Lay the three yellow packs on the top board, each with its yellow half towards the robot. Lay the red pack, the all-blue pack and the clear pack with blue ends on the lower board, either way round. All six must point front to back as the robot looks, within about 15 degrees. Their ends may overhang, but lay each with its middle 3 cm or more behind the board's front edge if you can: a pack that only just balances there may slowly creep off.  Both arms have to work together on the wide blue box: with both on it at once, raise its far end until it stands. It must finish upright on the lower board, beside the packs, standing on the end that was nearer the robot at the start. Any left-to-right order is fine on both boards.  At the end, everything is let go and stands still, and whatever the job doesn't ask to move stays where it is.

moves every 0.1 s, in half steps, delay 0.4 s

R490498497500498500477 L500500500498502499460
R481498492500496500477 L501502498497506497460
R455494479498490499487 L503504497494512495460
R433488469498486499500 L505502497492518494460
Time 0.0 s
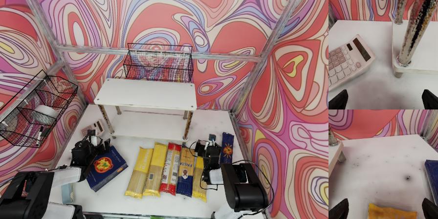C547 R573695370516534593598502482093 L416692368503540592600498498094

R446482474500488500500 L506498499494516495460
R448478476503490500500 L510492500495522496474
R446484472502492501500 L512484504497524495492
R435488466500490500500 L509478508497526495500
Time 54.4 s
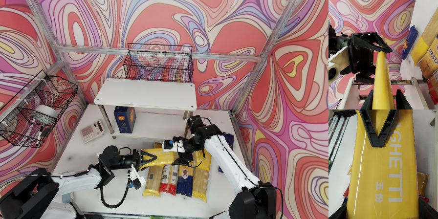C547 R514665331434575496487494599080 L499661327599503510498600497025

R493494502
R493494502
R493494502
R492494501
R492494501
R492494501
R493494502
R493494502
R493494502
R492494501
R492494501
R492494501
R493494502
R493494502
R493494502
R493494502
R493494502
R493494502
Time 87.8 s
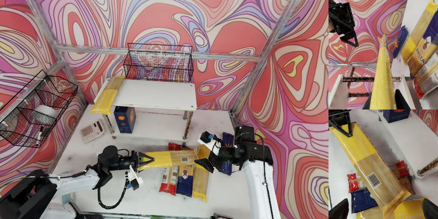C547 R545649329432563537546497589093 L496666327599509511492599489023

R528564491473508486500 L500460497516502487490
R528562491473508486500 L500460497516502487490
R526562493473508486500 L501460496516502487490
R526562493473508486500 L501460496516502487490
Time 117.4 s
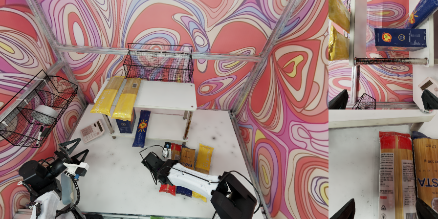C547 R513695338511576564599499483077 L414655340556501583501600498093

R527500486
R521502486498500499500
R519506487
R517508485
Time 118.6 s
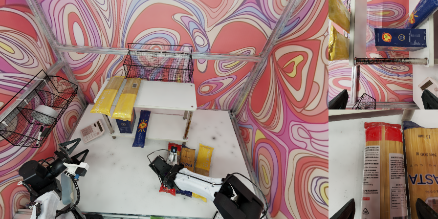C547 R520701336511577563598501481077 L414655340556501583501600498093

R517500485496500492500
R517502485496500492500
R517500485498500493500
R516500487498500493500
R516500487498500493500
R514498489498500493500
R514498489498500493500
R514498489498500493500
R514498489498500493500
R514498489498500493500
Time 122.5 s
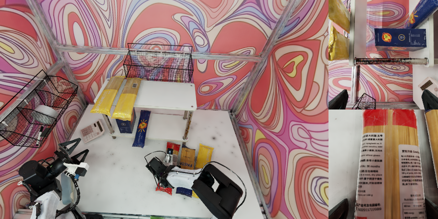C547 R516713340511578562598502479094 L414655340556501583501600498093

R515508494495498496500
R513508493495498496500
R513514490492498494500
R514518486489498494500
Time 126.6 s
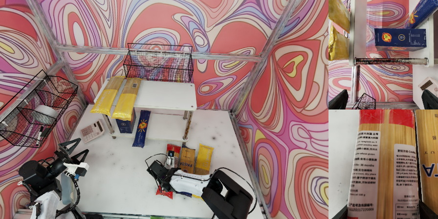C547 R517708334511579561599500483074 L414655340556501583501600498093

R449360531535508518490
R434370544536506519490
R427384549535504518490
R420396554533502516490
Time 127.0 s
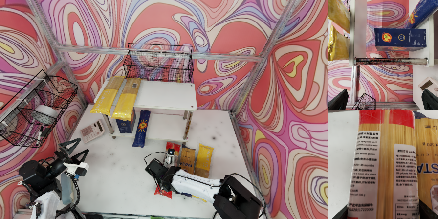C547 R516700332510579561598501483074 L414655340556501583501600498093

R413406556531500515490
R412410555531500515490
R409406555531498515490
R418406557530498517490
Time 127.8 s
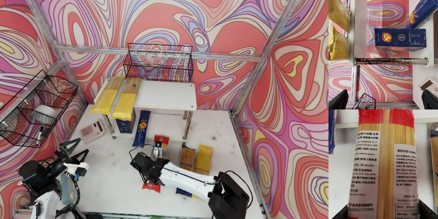C547 R499688336504577563599504488074 L414655340556501583501600498093

R471422577529506518490
R465418582531506522490
R457416581531504525490
R456416580531504525490
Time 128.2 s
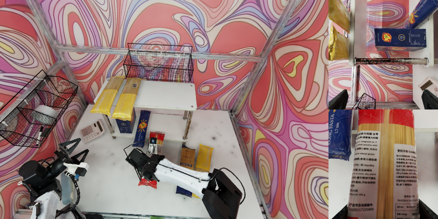C547 R496686340503577564600503492074 L414655340556501583501600498093

R456416580531502525490
R457416581532502524490
R459414583534504525490
R459412583534504525490
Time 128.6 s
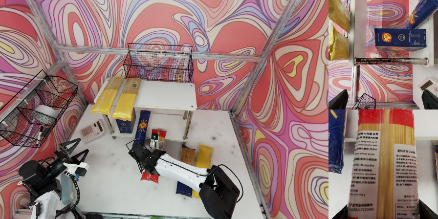C547 R497687346506577564600500490074 L414655340556501583501600498093

R458410584534504525490
R459408585534504525490
R458408587534504525490
R460408588534504525490
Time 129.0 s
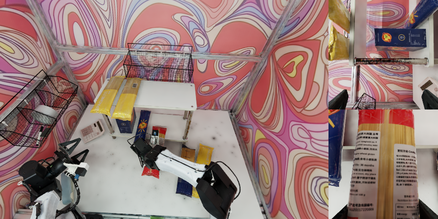C547 R498687351506577564600500491074 L414655340556501583501600498093

R461408587535502526490
R461408587535502526490
R461406587537502525490
R458404590537504525490
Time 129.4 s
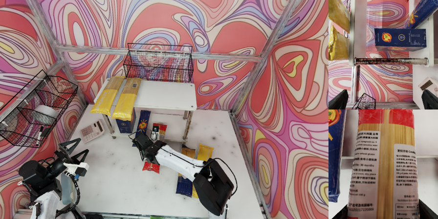C547 R498687357506577563600500490074 L414655340556501583501600498093

R458402590537504525490
R460400588537504525490
R462400588537504525490
R464400589537504525490
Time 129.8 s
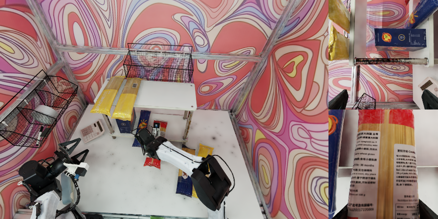C547 R499688363506577563600500491074 L414655340556501583501600498093

R464400589537504525490
R465400590538504523490
R465400590538502523490
R465398590538502523490
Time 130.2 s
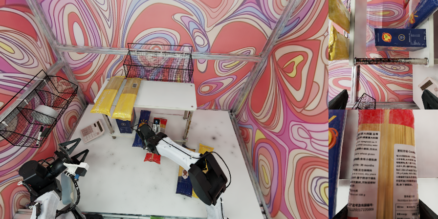C547 R499688369506577563600500491074 L414655340556501583501600498093

R465398590538504523490
R465396590540504524490
R465398588539504521490
R466402586539504521490
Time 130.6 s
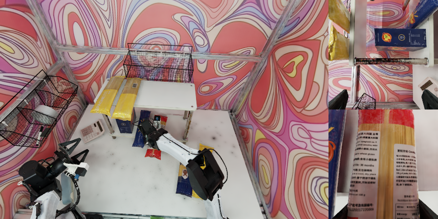C547 R500688375506577563600500491074 L414655340556501583501600498093

R467406589539504521490
R468408587539502521490
R468408587539504521490
R467408589541504523490
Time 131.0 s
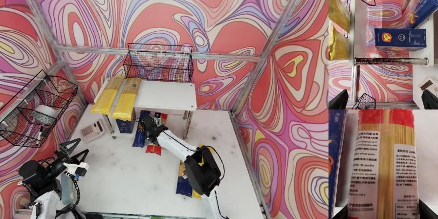C547 R500689380506577564600500491074 L414655340556501583501600498093

R464406589541504523490
R466418580536502522490
R466428573535502520490
R466424565535502520490
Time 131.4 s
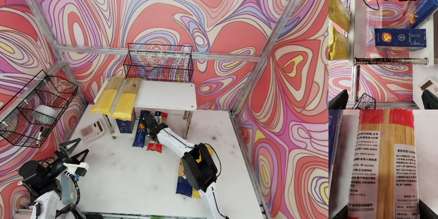C547 R500692385507578563600499491074 L414655340556501583501600498093

R465424559533502519490
R463422558535502520490
R466428555533502519490
R466434555532502518490
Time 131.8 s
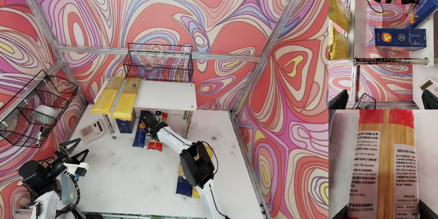C547 R501696388507579561600498491074 L414655340556501583501600498093

R468440552530502517490
R470440550529502515490
R472446547527502514490
R472450544526502513490
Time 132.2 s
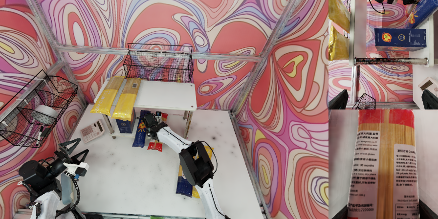C547 R501697389506579561600499491074 L414655340556501583501600498093

R472456544524502515490
R472456544524502515490
R472456544524502515490
R473454543524502512490
R474454541524502512490
R476454540522502510490
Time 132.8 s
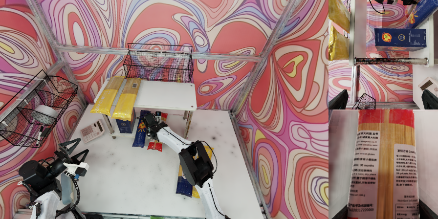C547 R500697389506579562600499492074 L414655340556501583501600498093

R477454538522502510490
R477454538522502510490
R477454538522502510490
R477454538522502510490
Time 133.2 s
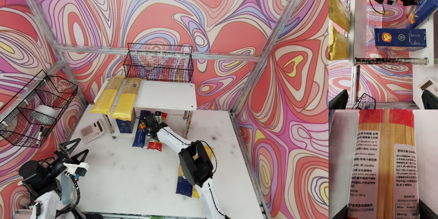C547 R500698390505578562600500492074 L414655340556501583501600498093

R477454538522502510490
R478456536522502510490
R482456532520502511490
R486458527518504509490
R485458524518504509490
R487458523518504509490
R488458524517504508490
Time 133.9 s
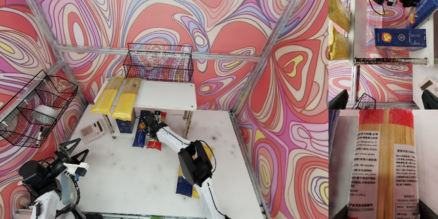C547 R499697391504577563600501492074 L414655340556501583501600498093

R488458524517504508490
R490458522517504508490
R489458520517504508490
R491458521517504508490
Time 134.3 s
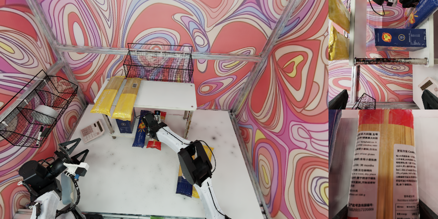C547 R499697392504577564600501492073 L414655340556501583501600498093

R491458521517504508490
R491458521517504508490
R489458520517504508490
R491458521517504508490
R492460519514504509490
R495464516512504507490
R495464516512504507490
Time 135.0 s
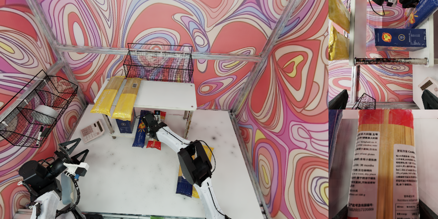C547 R498697392504577564600501492073 L414655340556501583501600498093

R493464515512504507490
R496472512511504506514
R497482507507502503512
R503504497500502500511
R508534478488500496500
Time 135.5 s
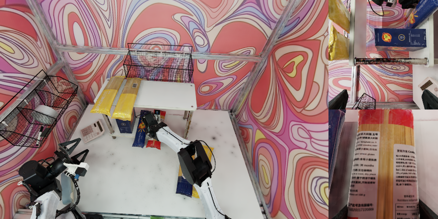C547 R498697393503576565600502492073 L414655340556501583501600498093

R513534449481500492500
R515526427478498490500
R516506395478500490500
R509478368479498491500
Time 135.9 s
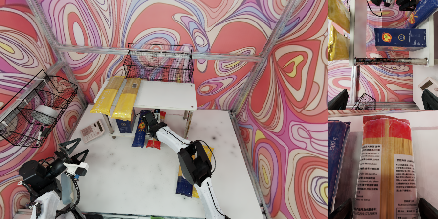C547 R497695395503573568600504491084 L414655340556501583501600498093

R502464360485500493500
R506466369490502497500
R518486383491504495500
R525506386488506493500
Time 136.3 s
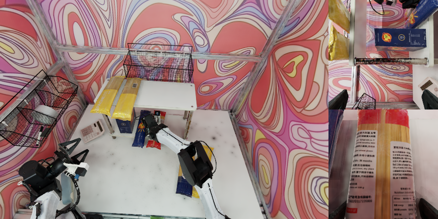C547 R498696389505575565600501492084 L414655340556501583501600498093

R525512386488506493500
R522510387489506491500
R529506385491506492500
R538506387491508492500
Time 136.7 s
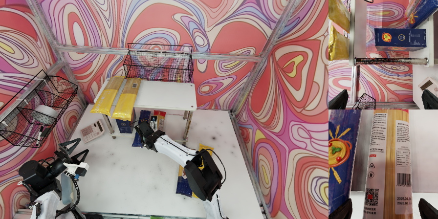C547 R494688372502575566600502494084 L414655340556501583501600498093

R546510401489508491500
R569520417489512491500
R592530428489512488500
R598536433489512488500
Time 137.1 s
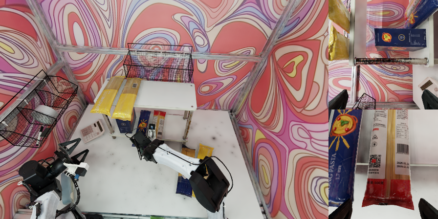C547 R493686358502575566600503495084 L414655340556501583501600498093

R599534441490512490500
R600532450491512492500
R604536451491512492500
R607538450491512492500
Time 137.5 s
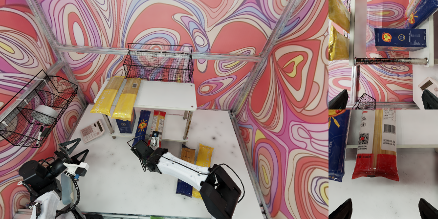C547 R499687348504576565600502492084 L414655340556501583501600498093

R604538448491510492500
R601538448491510492500
R602540447489510491500
R602542447488510490500
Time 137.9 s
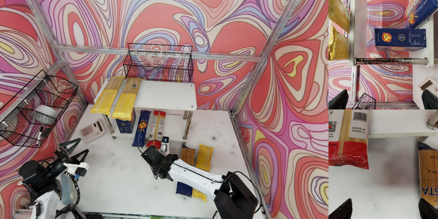C547 R510688343507576565599501488084 L414655340556501583501600498093

R597544447488508490500
R575540455486504491500
R560546458485502490500
R550550461485500490500
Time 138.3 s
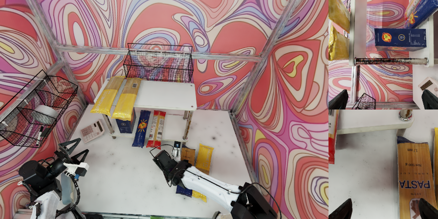C547 R525691337510576565598502482084 L414655340556501583501600498093

R550558458485500490500
R548554457483498492500
R541548461485498493500
R533542465485498493500
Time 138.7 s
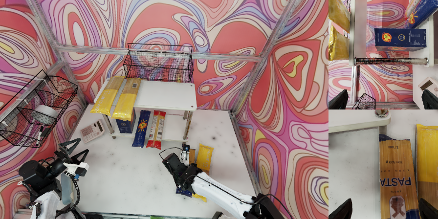C547 R534693334513575565597502478084 L414655340556501583501600498093

R526546465484498495500
R523548465484498495500
R523552465484498495500
R523554465482498493500
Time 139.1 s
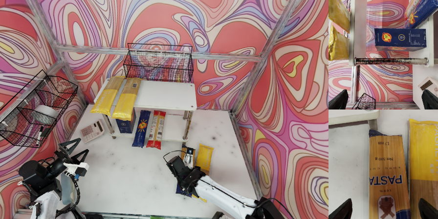C547 R539696333515575564597501477084 L414655340556501583501600498093

R522550466482498493500
R520544465482496493500
R520544465482496493500
R522544464481496492500
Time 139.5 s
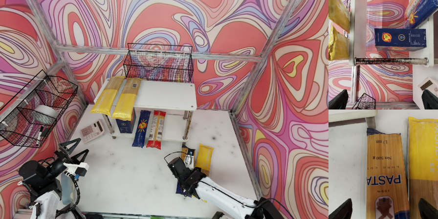C547 R540698332515575565597501476084 L414655340556501583501600498093

R520542465481498492500
R520540465481498492500
R520540465481498492500
R520540465481498492500
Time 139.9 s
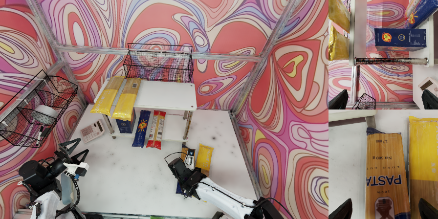C547 R540699333514574565597502477084 L414655340556501583501600498093

R520540465481498492500
R520540465481498492500
R519536467482498493500
R516526474485498493500
R508514483491498495500
R506508489
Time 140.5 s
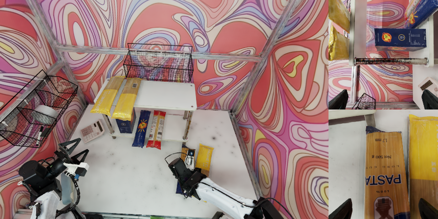C547 R540700332514575564597502477084 L414655340556501583501600498093

R505506491
R505506491
R505506491
R503506493
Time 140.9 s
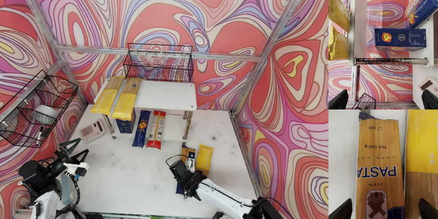C547 R542703329515578560597498477084 L414655340556501583501600498093

R503506493
R503506493
R502506494
R502506494
R502506494
R502504494
R502504494
R502504494
R497516510500500503510
R490526525502498507510
R488538531504498508506
R484540533505496509500
R484536526505496509500
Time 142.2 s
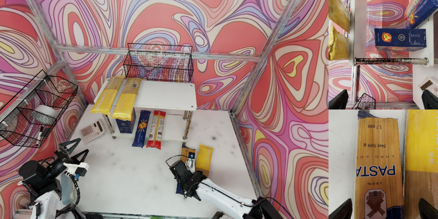C547 R542703329516579560597498477087 L414655340556501583501600498093

R486534520504496508500
R485534509501498508500
R481528505499498507500
R470514509501498508500
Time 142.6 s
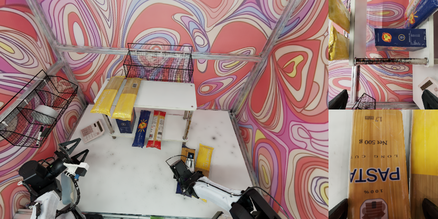C547 R542710332515579559597498478093 L414655340556501583501600498093

R454506512503496513500
R445498514503494515500
R432496517503494518500
R443494516503494518500
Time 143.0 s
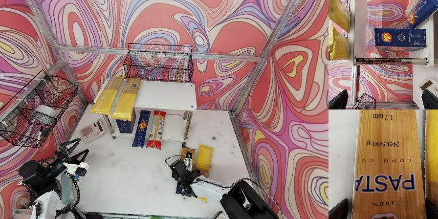C547 R540714334512579560598501479094 L414655340556501583501600498093

R456494513503494515500
R482496506501496508500
R497498503499496504500
R503500500499496502500
